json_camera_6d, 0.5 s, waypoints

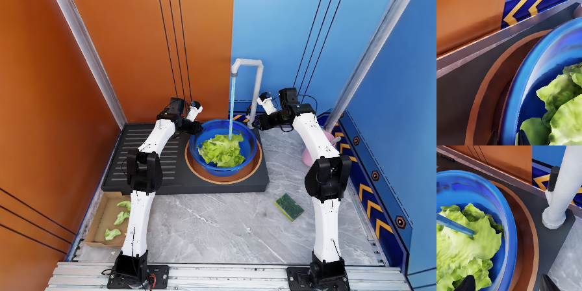R 181 -101 939, -52 7 85, 81 -30 51, 54. L -92 -83 1030, 53 8 84, 79 31 -53, 16. Camera 860, 0 -65 -76
{"right": {"position": [0.181, -0.101, 0.939], "rotation": [-0.288, -0.953, -0.098, 0.805, -0.296, 0.514], "gripper": 0.054}, "left": {"position": [-0.092, -0.083, 1.030], "rotation": [0.306, -0.947, -0.099, 0.789, 0.310, -0.530], "gripper": 0.016}}

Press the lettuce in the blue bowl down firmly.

{"right": {"position": [0.182, -0.098, 0.944], "rotation": [-0.291, -0.953, -0.085, 0.808, -0.292, 0.512], "gripper": 0.054}, "left": {"position": [-0.092, -0.084, 1.030], "rotation": [0.305, -0.947, -0.099, 0.790, 0.309, -0.530], "gripper": 0.009}}
